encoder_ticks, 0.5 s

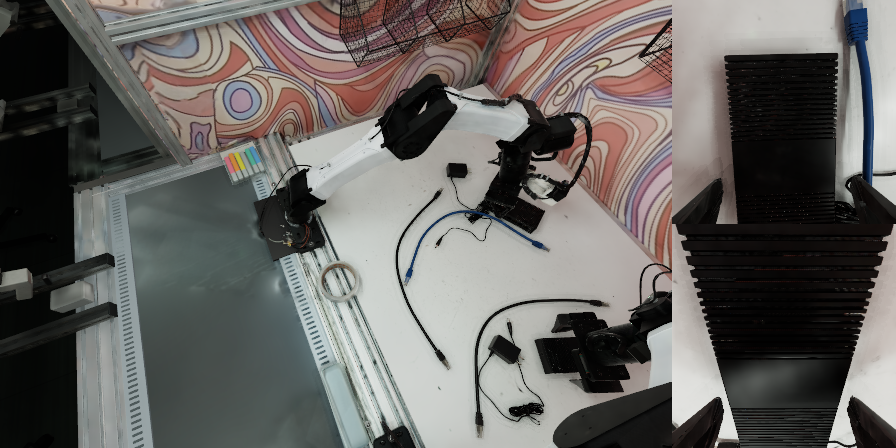R joints 12 123 94 -63 0 33, 392 -220 27, -3 -1 -100, -35 -94 2, 91. L joints -15 141 123 -59 15 44, 505 128 30, 15 -30 -94, -87 -50 1, 91. Camera -62 -102 710, 18 44 -88, 92 -38 0
2183,3449,3120,1334,2047,2419,91,1883,3652,3453,1381,2214,2549,91

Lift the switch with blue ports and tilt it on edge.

2180,3451,3102,1359,2049,2416,91,1880,3653,3425,1409,2200,2533,91
